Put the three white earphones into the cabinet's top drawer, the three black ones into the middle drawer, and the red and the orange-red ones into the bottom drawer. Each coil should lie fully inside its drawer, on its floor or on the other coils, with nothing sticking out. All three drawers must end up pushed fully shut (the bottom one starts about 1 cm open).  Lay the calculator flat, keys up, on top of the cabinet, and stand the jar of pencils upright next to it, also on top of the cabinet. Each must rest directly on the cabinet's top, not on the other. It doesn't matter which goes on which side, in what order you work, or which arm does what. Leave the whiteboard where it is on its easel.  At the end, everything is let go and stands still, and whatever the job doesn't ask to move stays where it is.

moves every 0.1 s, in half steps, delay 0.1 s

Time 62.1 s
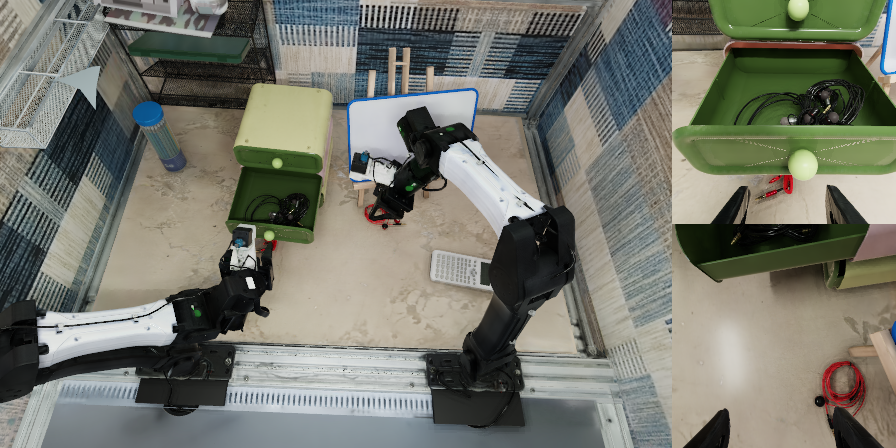C561 R532696360448585501521512597070 L465698341512535593599498488044

R636538461510490507512 L500504500
R634546453510490505508
R631550443510490503513
R627550439510488501509
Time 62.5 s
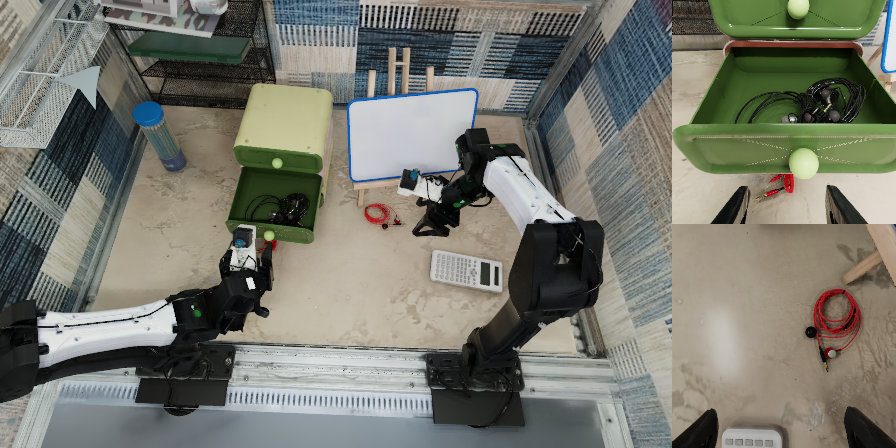C561 R557706356448586503522510597085 L465699341512535593599499488044

R623552433512488499508
R620556427512488495500
R612558418512490493500
R606558416509490489500
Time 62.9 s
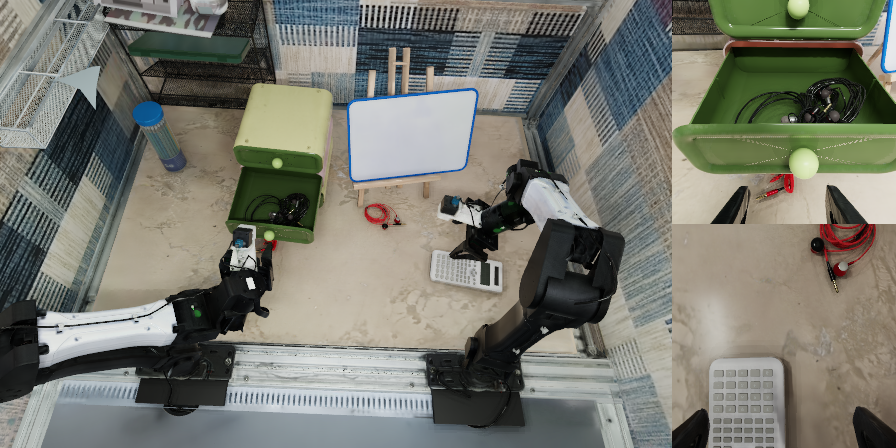C561 R579716348450586507522505597092 L465699341512535593599499488044

R580546428509490489500
R559534439507488490500
R528518456504490494500
R508506468500492498500
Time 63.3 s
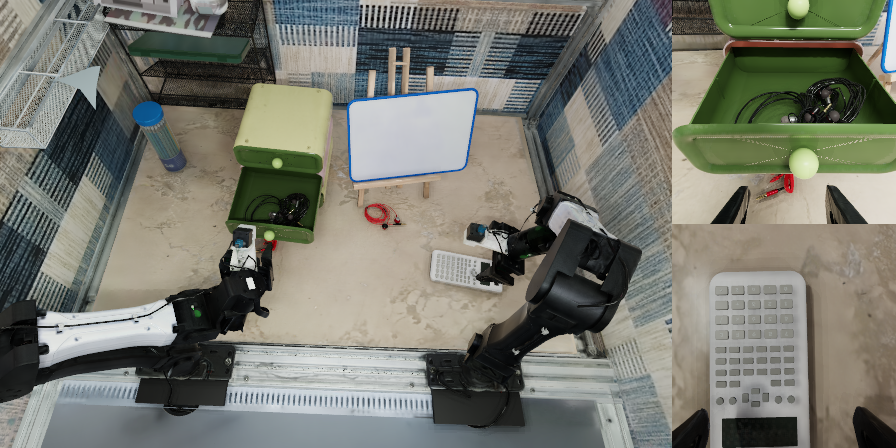C561 R591723340455588511520499598092 L465699341512535593599499488044

R497500474
R493498474
R491496474494500504500
R491496474494502504500
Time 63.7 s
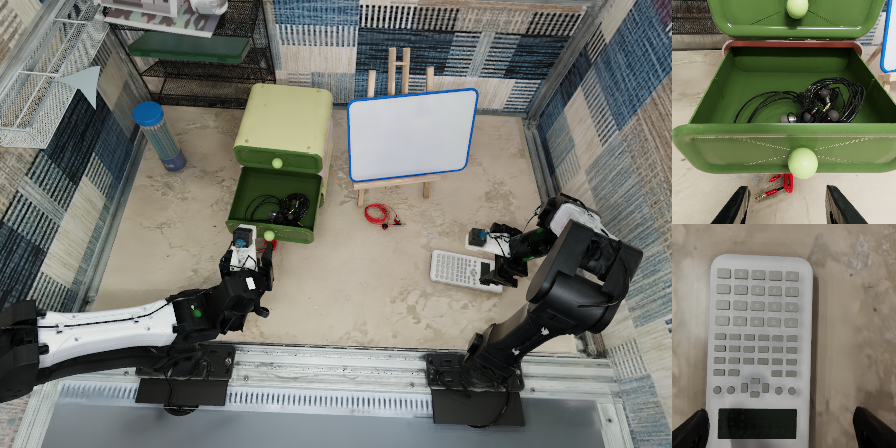C561 R592723340455589511517496599092 L465699341512535593599498488044

R491496474494502504500
R491496480494502504500
R493496486
R496498494
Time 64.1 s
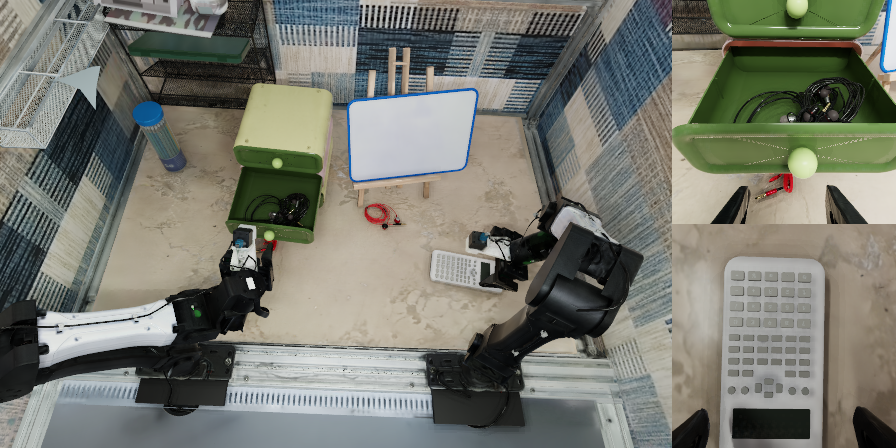C561 R591723338454588509518499598092 L465699341512535593599498488044

R496498496
hold
hold
hold
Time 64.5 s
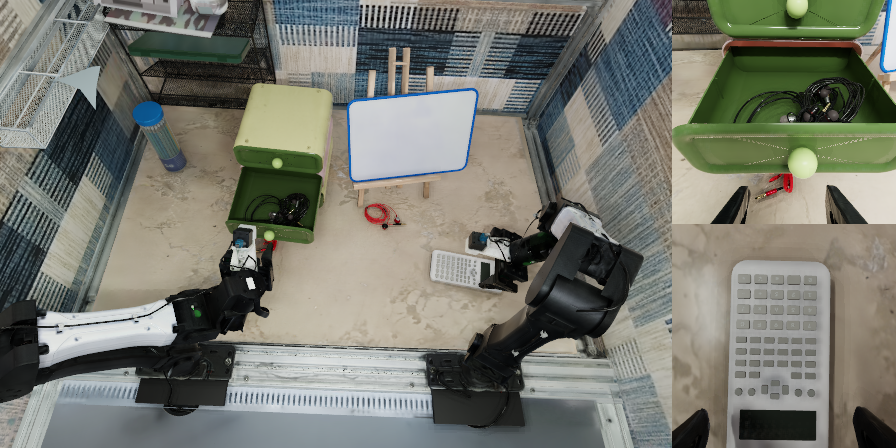C561 R591723337454588509518500598092 L465699341512535593599498488044

hold
R496516500 L511512513
R494530498500502500500 L520524527500498500500
R494540500 L526528541
R500540508 L525522549502498498500
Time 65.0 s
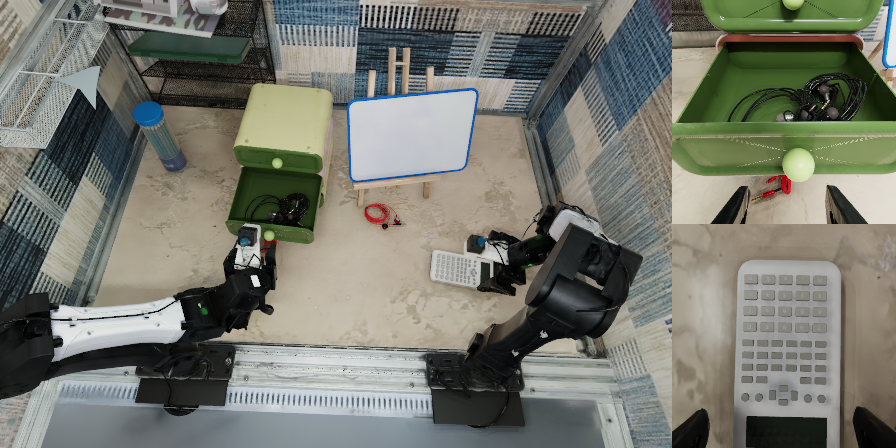C561 R589725335453588507518501598092 L467704344510538592599502489044

R505538514 L523500559506500492500
R505540514 L524482569507502488500
R503542512 L527472589507504488500
R503542512 L534464602509506487500
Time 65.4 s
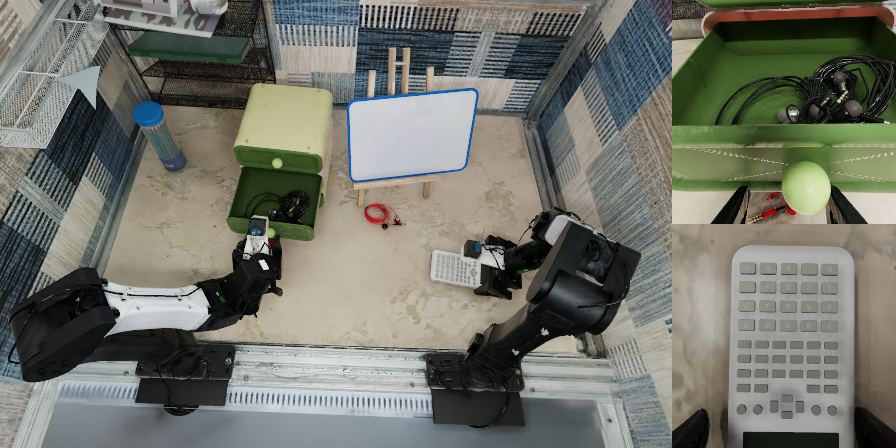C561 R590730335454588509518500598092 L467708353506540591600503492044

R503532512 L536464612509506489500
R503522512 L536466612510508491500
R503512510 L536468608510508491500
R500508508 L532470602510510493500
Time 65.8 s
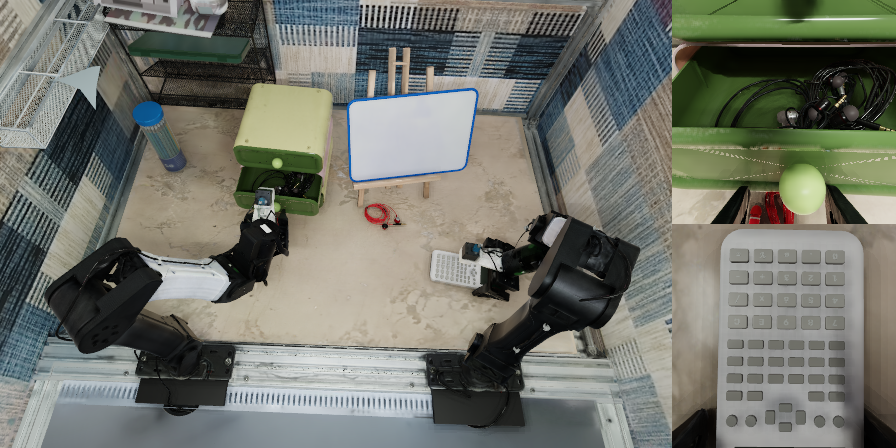C561 R590732335454588509518500598092 L470706370506540592600501493044

R500508508500502500492 L526476581510508495500
R500508508500502500492 L521478561508508496500
R500508508500502500484 L516482545508506496500
R500508508500500500484 L512484541506504496500
